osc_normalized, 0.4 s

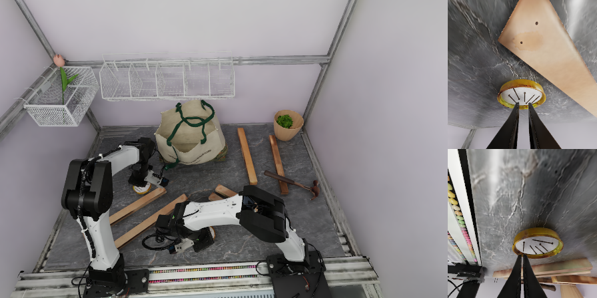R 109 4 41, 8 -26 -96, 95 31 0, 5. L 369 278 38, 6 25 -97, -96 28 1, 12. Camera -135 -24 855, 63 -7 -77, -10 -99 2

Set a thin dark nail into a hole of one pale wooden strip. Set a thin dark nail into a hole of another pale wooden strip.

[0.011, -0.021, -0.053, 0.000, 0.000, 0.000, 0.89, 0.001, 0.024, -0.038, 0.000, 0.000, 0.000, 0.73]
